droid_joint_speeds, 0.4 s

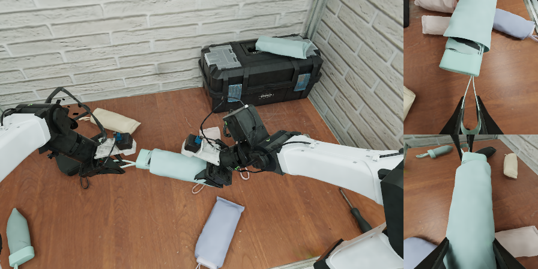R joints 25 86 51 -16 -32 -36, 300 -65 121, 26 71 -66, 95 -31 3, 51. L joints -13 109 88 -63 34 86, 349 133 127, -3 -56 -83, -99 15 -6, 21. Camera -41 -1 701, 61 -13 -78, -21 -98 0

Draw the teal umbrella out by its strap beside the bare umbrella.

[-0.12, -0.11, -0.08, -0.09, -0.07, -0.13, 0.88, 0.08, 0.11, 0.31, -0.29, -0.07, 0.17, 1.00]
